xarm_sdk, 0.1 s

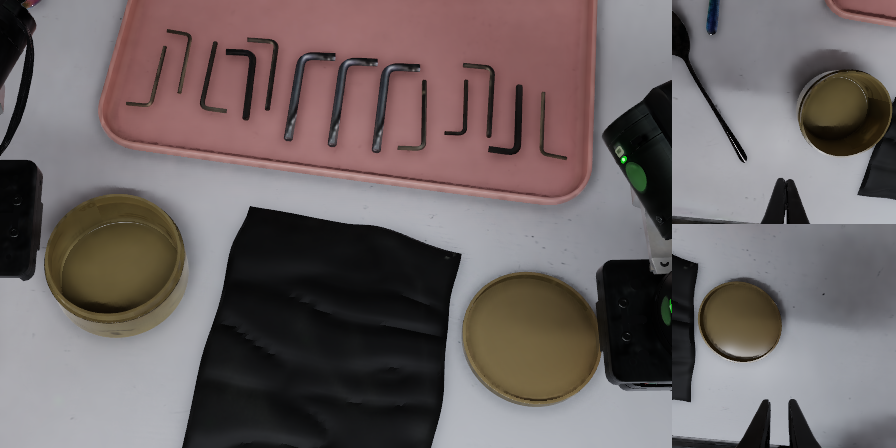R 210 -208 107, 16 1 -99, 2 -100 0, 11. L 268 202 110, 18 0 -98, 0 -100 0, 0. Camera 3 1 701, 44 -3 -90, -1 -100 3
right.set_servo_cartesian([210.1, -208.1, 107.4, -179.7, -9.5, 1.2])
right.set_gripper_position(102)
left.set_servo_cartesian([267.9, 201.8, 109.7, 179.8, -10.3, -0.1])
left.set_gripper_position(0)

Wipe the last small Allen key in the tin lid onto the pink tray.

right.set_servo_cartesian([205.8, -210.4, 111.2, -180.0, -10.6, -0.2])
right.set_gripper_position(89)
left.set_servo_cartesian([270.0, 201.4, 111.1, 179.8, -10.7, -0.4])
